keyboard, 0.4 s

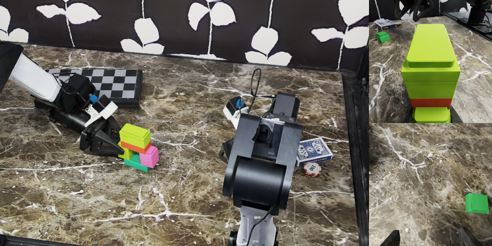R 112 859 856, -42 69 59, 84 5 54, 64. L -150 893 907, 87 25 -42, -44 -1 -90, 31. Camera 937, 0 67 74, 100 0 0

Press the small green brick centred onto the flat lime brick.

R> d27 f10 w19 i1 e4 L> x31
